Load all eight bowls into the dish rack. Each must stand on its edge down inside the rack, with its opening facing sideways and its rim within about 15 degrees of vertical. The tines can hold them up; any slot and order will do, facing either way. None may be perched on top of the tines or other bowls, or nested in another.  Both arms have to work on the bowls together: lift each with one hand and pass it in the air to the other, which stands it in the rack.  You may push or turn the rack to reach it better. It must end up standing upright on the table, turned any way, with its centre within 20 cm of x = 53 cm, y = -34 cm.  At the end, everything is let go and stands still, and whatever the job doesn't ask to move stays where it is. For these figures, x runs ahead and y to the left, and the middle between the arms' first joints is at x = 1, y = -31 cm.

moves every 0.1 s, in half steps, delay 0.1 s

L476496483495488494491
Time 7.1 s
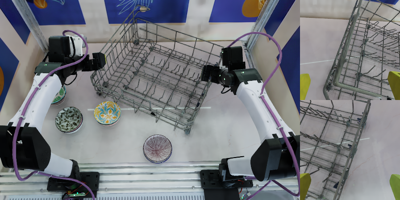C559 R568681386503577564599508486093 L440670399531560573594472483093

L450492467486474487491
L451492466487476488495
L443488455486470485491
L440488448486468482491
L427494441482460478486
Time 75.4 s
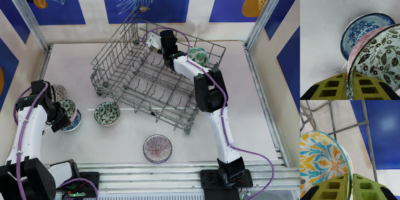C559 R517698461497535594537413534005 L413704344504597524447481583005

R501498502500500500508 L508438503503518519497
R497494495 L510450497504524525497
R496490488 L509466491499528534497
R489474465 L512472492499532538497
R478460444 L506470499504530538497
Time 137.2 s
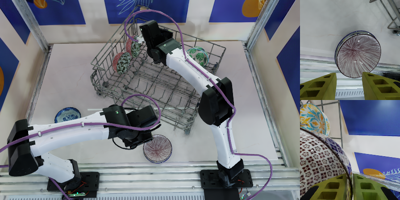C559 R517667431528541587523409535005 L492699323523596517592472529029

R530542511497514477496 L484544472480500513500
R530542511497514477496 L485542474479500511500
R530538510496512479496 L484536477483500511500
R527530509497512481496 L483530480485500510500
R524528508495512482496 L480526483487500509500
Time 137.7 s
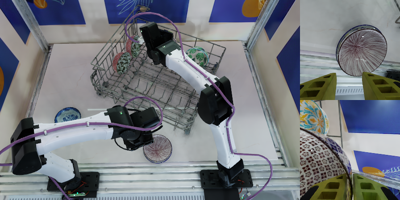C559 R518669432531539586522408534005 L493702321522597511592475530029

R522528504495512482496 L481526485489500510500
R522530504495510482496 L479526486489500510500
R522528504494510483496 L479526486489498510500
R520526503495508485496 L480522488491498509500
R514520502496506488496 L485512492495498507500
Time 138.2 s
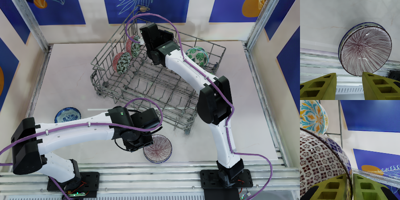C559 R520671433535539585519408534005 L492704319521597509592478531029

R511506499498504492496 L489506496496500505500
R505498497 L492502497
L493502499
L494502496
L494502496
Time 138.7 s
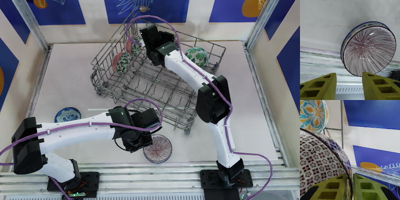C559 R522672433539538584516407534005 L492705319520598507592479532029

L495502498
L496500497
hold
hold
hold
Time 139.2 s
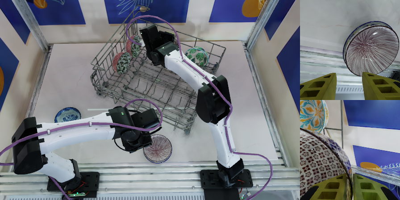C559 R522672433539538584516407534005 L491705319519598506593480532029

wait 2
R505504509502494499496 L502508499
R512508519504486500496 L504518498503500501500
R509518518507488501496 L504526495
R505502515510490506496 L511530499
R497498508511492508496 L519536497505500497500
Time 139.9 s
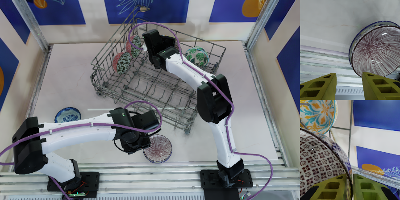C559 R524681435539538584511408537005 L489708317515599505593484532029

R488488506513492512496 L524544499507498496500
R486486507515492512496 L527548504508498494500
R486488507514494513496 L528546511510496493500
R488496506513494512496 L529534517509496491500
R488500506513494512496 L530522519511496490500
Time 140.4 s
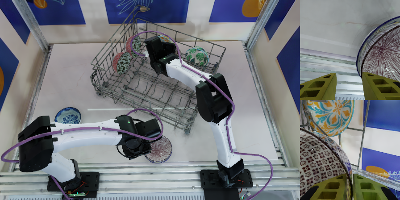C559 R525689435538538584510408537005 L489717315512599503594487531029

R488514506513494512496 L527514518511496490500
R486524507510494511496 L523510515509496491500
R486524507509496509496 L521506514510498493496
R484526508506494508496 L519504515508498494500
R484524508506494508496 L518504513508498494492
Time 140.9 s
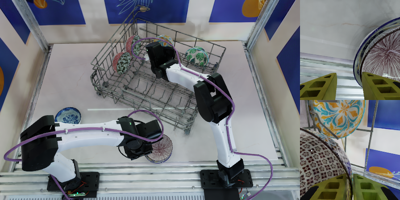C559 R525694434537537585512407535005 L491720316514599504594486532027

R485526510505496506496 L515504512508498494494
R485520510504496507496 L513502512507498496478
R485516510504496507496 L509500509505498497480
R486508507504496507496 L505498504504498498494
R486508507504496507496 L501496502
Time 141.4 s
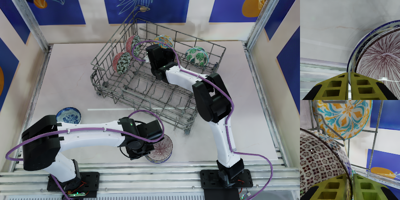C559 R525697434537536586512407534005 L492721317516599507593483532000

R486508507504496507496 L503496501
R486508507504496507496 L503496501
R486508507503496505496 L503496501
R489508505503496505496 L503496501
R493506504 L503496501
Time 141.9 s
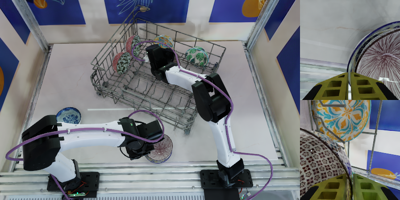C559 R524697435536535587513406533005 L492721317515599507593483532000

R496504502 L503496501
R496504500 L503488501
R497504499 L503478501
R499504498 L503462501
R499504498 L503448501
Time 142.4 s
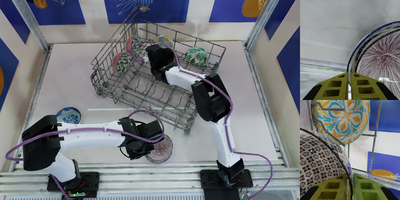C559 R523697436534535587514406532005 L492720317516599507593483532000

L503444501
L495446498
L486454494
L486460494498500505500
L486460494
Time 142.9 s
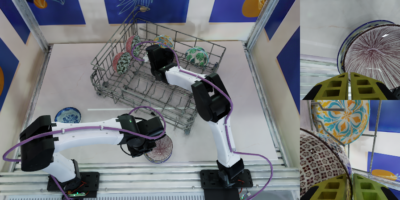C559 R523697436534535587514406532005 L495714318519598509592480532000

L486462494
L486460494
L486460494
L486464494
L486470494
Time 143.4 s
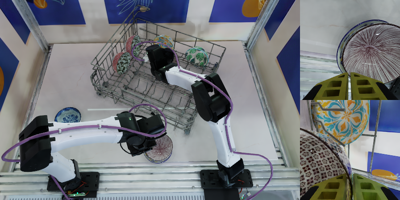C559 R523697436534535587515406532005 L495711318518598509593480532000

L486476494
L488478495
L488478495
L491480496
L491490496
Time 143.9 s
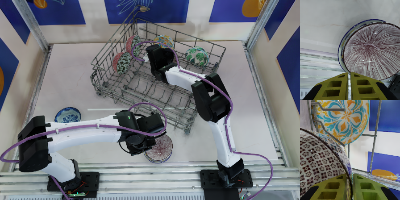C559 R523697436534535587515406532005 L494708318518598508593480532000

L494498496
L496502497
hold
hold
hold
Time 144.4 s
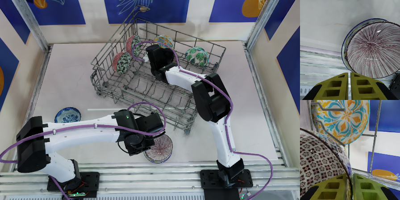C559 R523697436534535587515406532005 L493707317516598508593482532000

hold
hold
R502496499
R500492500
R500492500
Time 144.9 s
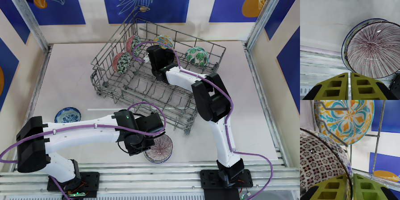C559 R524699436533536587515407533005 L493707317516598508593482532000

R500492500
R500492500 L529502512511494495500
R500492500 L555504524521486489500
R500492500 L579506532530478485514
R500492500 L593512542535472480506
R500492500 L596512548537470479500
R500492500 L597508554537468476500
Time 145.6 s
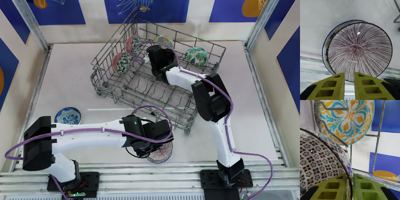C559 R524699436533536587515407533005 L502708319520596521589473536006

R500492500 L600504555539468476500
R500492500 L600504555541468475500
R498492501 L574514543530476480500
R498492501 L547522535520484487500
R498492501 L524526526512488492500
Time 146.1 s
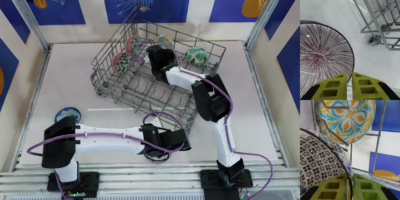C559 R524699436534536587514407533005 L517709325525587543580457542004

R498492501 L516532519509492495500
R498492501 L509540513505496497500
R498492501 L503546510
R498492501 L496552506
R498492501 L495552507
